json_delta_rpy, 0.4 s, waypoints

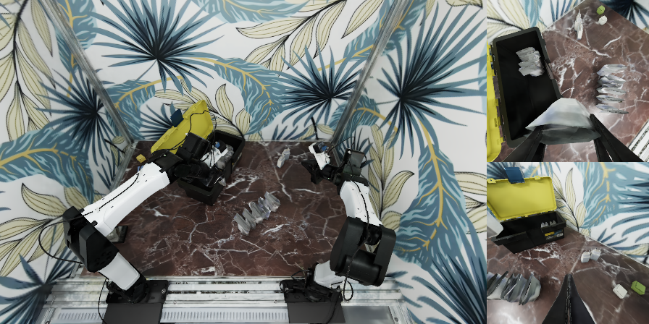R 401 -301 235, 69 62 -38, 67 -74 0, 0. L 347 38 245, 44 -40 -80, -69 -73 -1, 56. Camera -118 -58 894, 62 -1 -78, -1 -100 0

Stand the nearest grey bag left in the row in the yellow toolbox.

{"right": {"position": {"x": -0.1, "y": 0.2, "z": 0.3}, "rotation": {"roll": 0.0, "pitch": 0.1, "yaw": 0.0}}, "left": {"position": {"x": 135.5, "y": 33.7, "z": -20.5}, "rotation": {"roll": 0.7, "pitch": 1.6, "yaw": 16.4}, "grip": 0.43}}
